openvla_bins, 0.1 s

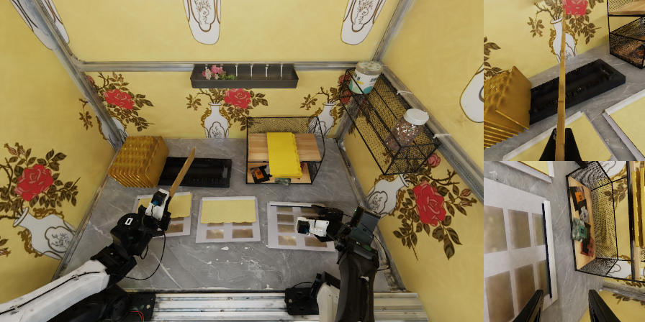R 250 182 728, -33 -24 91, 12 -97 -22, 43. L -257 132 725, 23 -59 78, 90 43 6, 4. Camera 799, -1 -64 -77

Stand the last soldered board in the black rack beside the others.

128 128 128 128 128 128 127 121 123 134 122 129 120 0
